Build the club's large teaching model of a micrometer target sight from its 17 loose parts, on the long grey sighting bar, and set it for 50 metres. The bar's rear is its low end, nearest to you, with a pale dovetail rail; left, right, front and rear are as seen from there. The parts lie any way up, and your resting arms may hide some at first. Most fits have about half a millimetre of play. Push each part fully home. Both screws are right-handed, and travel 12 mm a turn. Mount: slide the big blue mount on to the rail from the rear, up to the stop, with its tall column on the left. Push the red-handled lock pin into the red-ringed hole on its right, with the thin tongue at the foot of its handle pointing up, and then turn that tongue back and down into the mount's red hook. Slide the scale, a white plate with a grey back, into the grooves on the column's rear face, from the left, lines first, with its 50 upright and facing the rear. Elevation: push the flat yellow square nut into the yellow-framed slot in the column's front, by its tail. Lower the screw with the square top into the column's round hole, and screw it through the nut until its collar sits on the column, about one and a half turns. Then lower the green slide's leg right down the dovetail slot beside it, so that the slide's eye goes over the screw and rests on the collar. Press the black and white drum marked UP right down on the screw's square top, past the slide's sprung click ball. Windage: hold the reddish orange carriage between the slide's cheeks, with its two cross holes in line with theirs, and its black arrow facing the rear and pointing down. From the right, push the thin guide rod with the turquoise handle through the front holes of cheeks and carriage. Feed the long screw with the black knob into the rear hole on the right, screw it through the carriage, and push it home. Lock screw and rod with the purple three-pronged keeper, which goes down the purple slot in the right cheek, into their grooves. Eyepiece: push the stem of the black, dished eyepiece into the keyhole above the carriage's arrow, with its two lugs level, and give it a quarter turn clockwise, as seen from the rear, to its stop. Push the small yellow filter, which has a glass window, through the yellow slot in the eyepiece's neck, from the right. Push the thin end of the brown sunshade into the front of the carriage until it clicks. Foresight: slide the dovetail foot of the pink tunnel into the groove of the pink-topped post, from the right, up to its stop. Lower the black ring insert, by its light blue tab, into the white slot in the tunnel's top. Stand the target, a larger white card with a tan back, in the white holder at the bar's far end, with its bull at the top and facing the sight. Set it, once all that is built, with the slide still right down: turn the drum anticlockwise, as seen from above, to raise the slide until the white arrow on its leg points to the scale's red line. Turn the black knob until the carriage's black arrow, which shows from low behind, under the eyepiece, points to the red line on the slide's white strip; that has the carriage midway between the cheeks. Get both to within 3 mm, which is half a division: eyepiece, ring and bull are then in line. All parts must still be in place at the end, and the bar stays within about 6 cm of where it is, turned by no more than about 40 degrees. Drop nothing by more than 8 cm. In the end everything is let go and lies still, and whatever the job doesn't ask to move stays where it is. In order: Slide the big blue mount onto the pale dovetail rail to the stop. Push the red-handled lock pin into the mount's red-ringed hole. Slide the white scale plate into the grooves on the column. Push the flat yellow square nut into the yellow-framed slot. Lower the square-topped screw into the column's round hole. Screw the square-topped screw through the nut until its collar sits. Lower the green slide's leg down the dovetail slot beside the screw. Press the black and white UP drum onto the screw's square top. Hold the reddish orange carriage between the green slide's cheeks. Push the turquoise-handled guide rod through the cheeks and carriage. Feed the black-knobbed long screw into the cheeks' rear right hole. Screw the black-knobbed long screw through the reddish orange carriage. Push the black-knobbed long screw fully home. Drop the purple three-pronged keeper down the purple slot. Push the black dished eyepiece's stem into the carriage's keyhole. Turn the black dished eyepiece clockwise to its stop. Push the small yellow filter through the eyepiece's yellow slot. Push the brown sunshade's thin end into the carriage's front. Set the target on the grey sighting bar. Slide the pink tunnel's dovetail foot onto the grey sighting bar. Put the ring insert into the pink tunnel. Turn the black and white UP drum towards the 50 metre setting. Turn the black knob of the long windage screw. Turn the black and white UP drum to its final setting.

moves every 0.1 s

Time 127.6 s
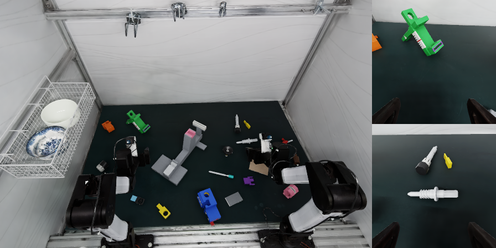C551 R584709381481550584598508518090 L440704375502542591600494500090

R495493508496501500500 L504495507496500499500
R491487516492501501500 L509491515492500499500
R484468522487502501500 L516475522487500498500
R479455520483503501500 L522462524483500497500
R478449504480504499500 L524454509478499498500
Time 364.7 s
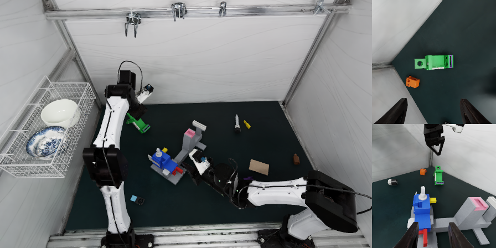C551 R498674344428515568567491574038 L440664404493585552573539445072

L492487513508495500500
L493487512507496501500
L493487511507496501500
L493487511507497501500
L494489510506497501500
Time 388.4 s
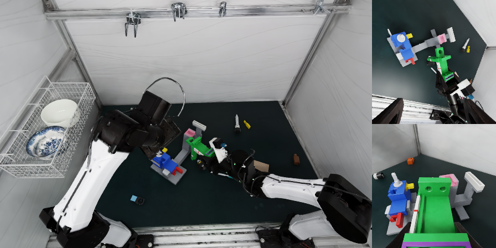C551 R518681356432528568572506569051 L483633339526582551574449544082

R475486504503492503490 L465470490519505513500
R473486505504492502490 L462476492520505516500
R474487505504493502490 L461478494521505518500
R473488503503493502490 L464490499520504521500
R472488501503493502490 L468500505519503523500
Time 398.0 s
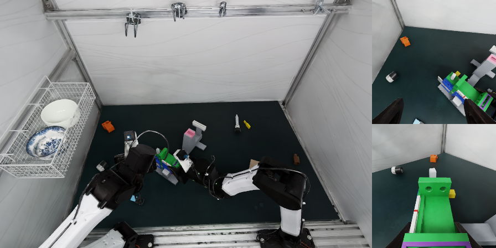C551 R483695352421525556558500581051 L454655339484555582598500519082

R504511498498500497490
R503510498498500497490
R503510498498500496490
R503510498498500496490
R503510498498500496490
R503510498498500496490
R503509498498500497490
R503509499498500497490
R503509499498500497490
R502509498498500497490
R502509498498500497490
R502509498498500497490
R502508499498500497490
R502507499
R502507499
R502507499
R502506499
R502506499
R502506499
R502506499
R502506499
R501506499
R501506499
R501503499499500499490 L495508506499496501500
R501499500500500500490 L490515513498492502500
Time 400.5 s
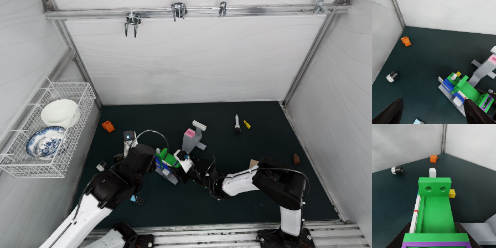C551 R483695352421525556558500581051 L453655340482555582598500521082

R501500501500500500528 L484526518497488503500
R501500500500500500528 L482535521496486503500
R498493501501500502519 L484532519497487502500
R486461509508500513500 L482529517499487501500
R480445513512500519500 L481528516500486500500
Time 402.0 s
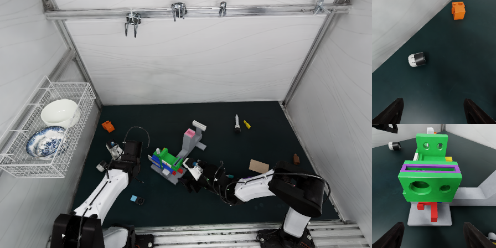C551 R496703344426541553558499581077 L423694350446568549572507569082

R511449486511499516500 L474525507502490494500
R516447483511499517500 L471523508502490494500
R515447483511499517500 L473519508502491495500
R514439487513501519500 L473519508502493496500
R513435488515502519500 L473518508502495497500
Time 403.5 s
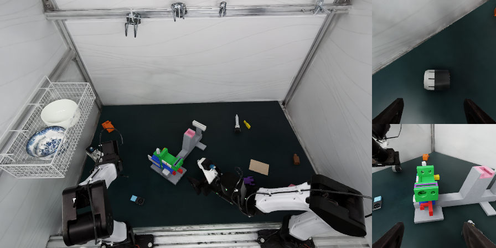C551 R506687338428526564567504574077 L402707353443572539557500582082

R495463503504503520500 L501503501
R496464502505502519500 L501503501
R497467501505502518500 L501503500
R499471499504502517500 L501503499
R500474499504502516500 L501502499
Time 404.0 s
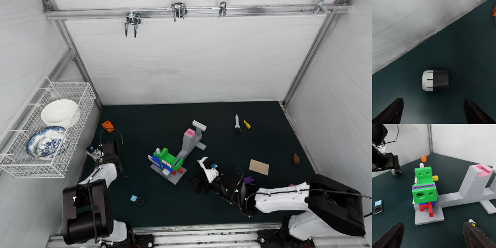C551 R507687339428525565568508572077 L402707354443572540557500582082

R499472499505501515500 L501502499
R497469500506501515500
R496467500506501515500
R496467500506501516500
R496467500507501515500
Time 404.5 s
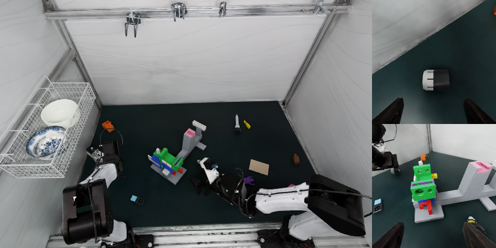C551 R507688338429526565569509572077 L402708353443572539557501582082

R496467500507500515500
R496468501506500514500
R496470502506500513500
R496473502505500512500
R497476501505500510500
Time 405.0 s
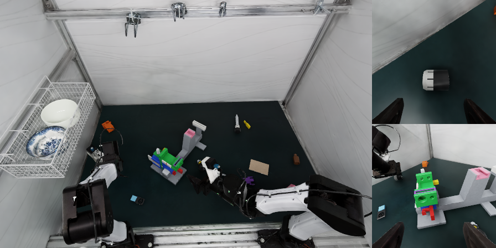C551 R507684338427519566568512572077 L402708353443572539557501582082

R498481501504500508500
R499486501503500506500
R499491500502500504500
R499495500
hold
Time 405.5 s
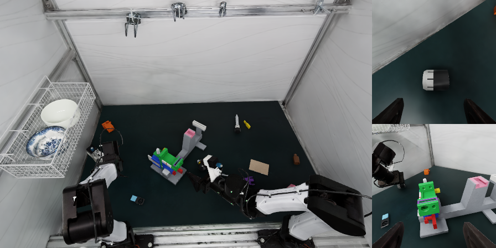C551 R506679339426512566567515572077 L402708353443572539557501582082

hold
hold
hold
R500502500
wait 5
L497501502502499502500
L494502505504499504500
L492504507505499507500
L489502510507499509500
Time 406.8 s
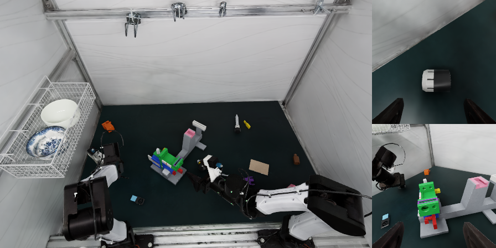C551 R506679338426512566567515572077 L401711354442571540557501582082

L488499512508499510500
L487496513509500510500
L487494514510500511500
L487494514510500511500
L489493511508499508500
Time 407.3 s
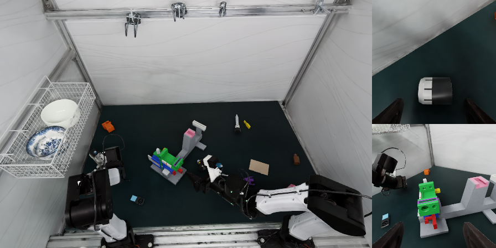C551 R506679338426512566567515572077 L399714356436563544558501582082

L490492510506499506500
L489492509505499504500
L489495507503499504500
L489498507502499503500
L490498508502499503500
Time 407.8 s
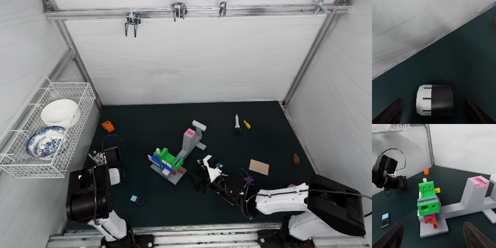C551 R506679338426512566567515572077 L396715357434560545558501582082

L491495508503499502500
L493492508503499502500
L494489508504500502500
L495489508504500502500
L495490508504500502500
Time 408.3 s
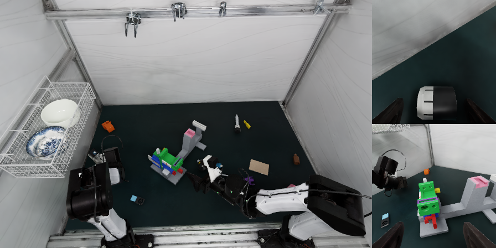C551 R506679338426512566567515572077 L396716357434560545557502582082

L495490508504500502500
L496491507503500501500
L497493506
L499496503
hold
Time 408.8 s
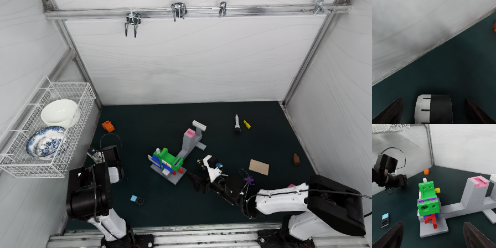C551 R506679338426512566567515572077 L394714360433557547557500582082

hold
L501500500500500500460
L501500500500500500460
L501500500500500500469
L500500500500500500488
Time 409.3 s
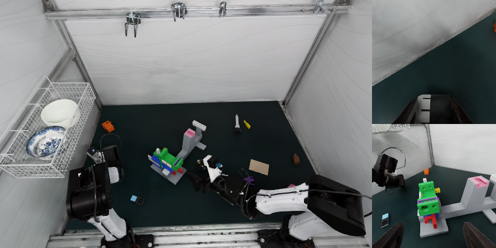C551 R506679338426512566567515572077 L394714360433557547557500582044

L500500499500500500489
L501500500500500500489
L501500500
L500500499
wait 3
R494495506501498497500 L503489499
R487489512502496494500 L505478499
R481476521504491490500 L517470505502503497490
R478466528506487487500 L527466512504505494490
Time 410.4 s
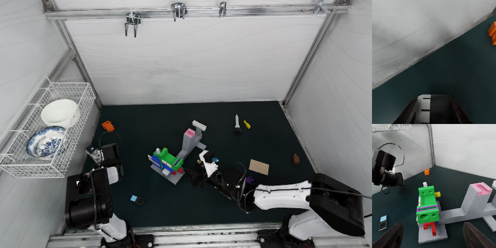C551 R503675343425514565566510575077 L396707360434557549558499581044

R485469524506486486500 L536479520505508490490
R491476515505485486500 L539493523505509487490
R496483507503486486500 L538504524505508486490
R501479506503486487494 L539503526506508486490
R505471506504486489494 L539500529507509486490
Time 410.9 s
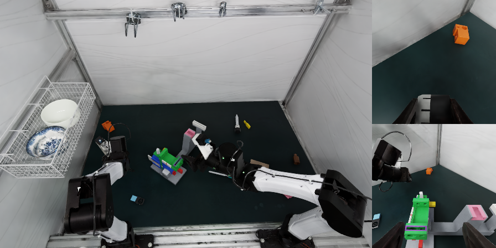C551 R500666353420523556557498582074 L410702370448559561566484573044

R507467506505486491500 L539497529508509486490
R511466503505486492500 L539492528509509486490
R512466500504485492500 L540489528510509486490
R514467498504485492500 L539487528510509487490
R517462495504484493500 L539483526511509487490
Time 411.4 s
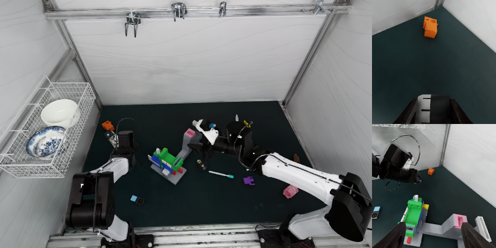C551 R505655358417528548547490588072 L423699379463559572571468563044

R519461491504483493500 L540479525512509487490
R520461489504483494500 L540477523512509487490
R521454486504480495493 L546467523514511485490
R521450483504476495493 L551458522516513484490
R509456485503476496500 L550453518516513484490
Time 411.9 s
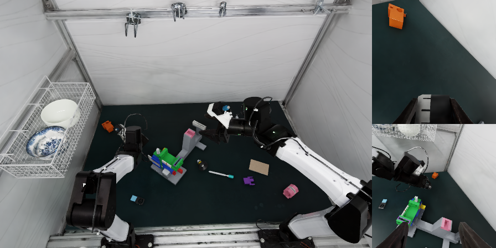C551 R514634360411529534529480594066 L440692386483554583572449548044

R495471487501477496500 L546450513516513485490
R485491489498478495500 L541449510515512486490
R477506493496482495500 L538450505514511487490
R473507494497486497500 L538450502514512487490
R469506494498488498500 L538450499514512487490
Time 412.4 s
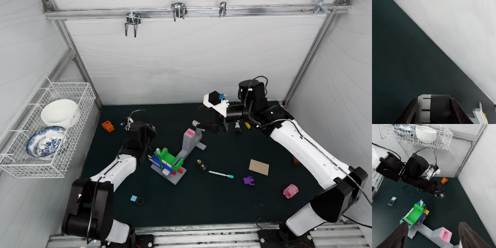C551 R509630361407533518511479597066 L453680388500544590569435532044

R471503493500490499500 L537448495513512488490
R476501495501493500500 L536447493513512488490
R482501496501495501500 L536446490513513488490
R487497497501496501500 L526459493510510490490
R491494498502497502500 L525461490509510491490
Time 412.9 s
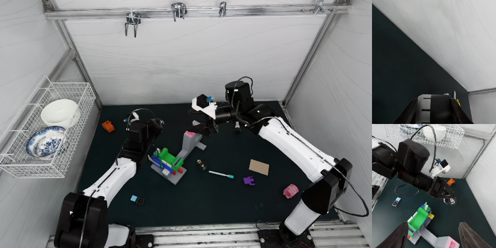C551 R500634360407535510504481598066 L464666385516532593564425515044

R494491498502498502500 L526460486508511491490
R496491497502498502500 L530454481509513490490
R496492497502498502500 L523460485508510491490
R496492497502498502500 L522462483507510491490
R496493497502498502500 L522465480506511491490
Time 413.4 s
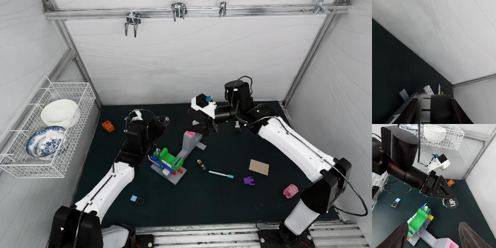C551 R500633359407534510503480598066 L473655380530523593558418502044

R497495498 L526462474506513491490
R498497499 L521467479506511493490
L519469479505511493490
L517474480504510493490
L518474478504510493490
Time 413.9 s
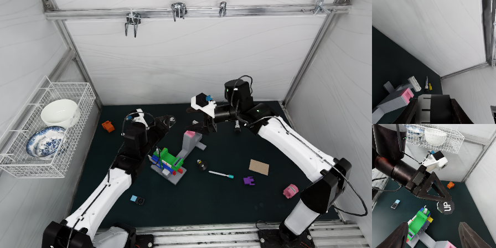C551 R499631359406533509502479598066 L479646372541515590551414491044

L517474479504510494490
L514477482504509494490
L510484488502507496490
L510485489502506496490
L510486490502506496490
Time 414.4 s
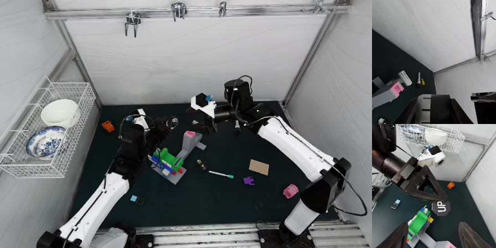C551 R499631359406533509502479598066 L482642368547512587547413486044

L510484489503506496490
L510484489503506496490
L510484489503506496490
L510484489502506496490
L508486491502505497490
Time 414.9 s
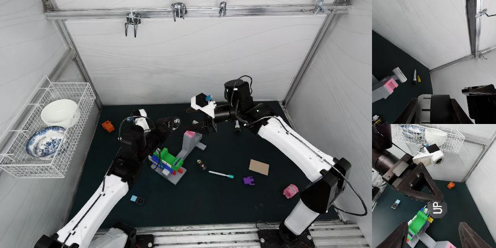C551 R499631359406533509502479598066 L484640365551510585544412484044

L506488493502504498490
L505488495502503498490
L505487496503503498490
L505487496503503498490
L505487496503503498490
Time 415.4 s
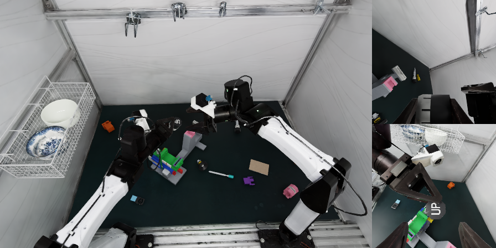C551 R499631359406533509502479598066 L485640364553510584543411483044

L504488496503502498490
L502490497502501498490
L501494499
L500497500
hold
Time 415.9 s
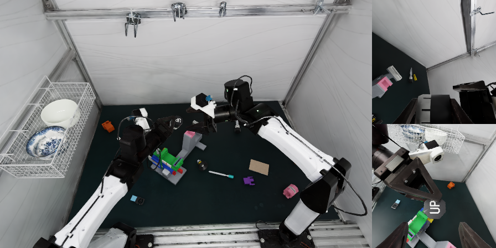C551 R499631359406533509502479598066 L486637363554507584542411481044

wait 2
R501493497502501503500 L497501493503502500490
R501486494504502506500 L494503486505503501490
R504485487507503511500 L496505479508506501490
R508481480509504516500 L501509475509508502490
R510485477511504517500 L502511483507507503490
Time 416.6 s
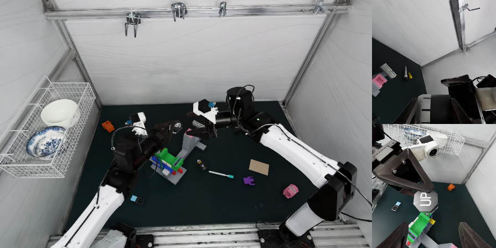C551 R500634355404527510504478597066 L486635356560500580539412471044

R509486481511504516500 L502511489505505503490
R507491487510504514500 L502510494504504503490
R505494491508504511500 L500511496502503503490
R505495493507504509500 L500512498501502503490
R504490495506504508500 L499512499
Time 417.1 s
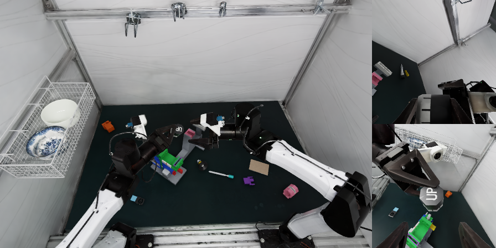C551 R502637350402516513508472596066 L487635353564496577537414465044

R503489495506503507500 L498512501
R500490495505503506500 L498513501
R499494495504503505500 L498512502
R498496494503503505500 L497512502
R499497495503503505500 L498511502
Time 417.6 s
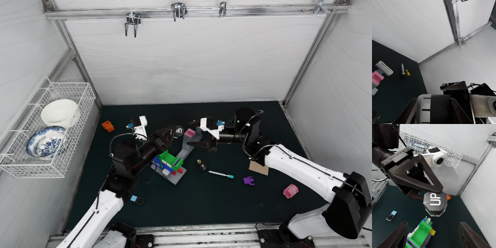C551 R500638348401510513509469595066 L487637353564497577538415465044

R500495496503503505500 L498507502
R502493498502503504500 L499503501
R503492499502503503500
R504492499501503503500
R504494499501503502500
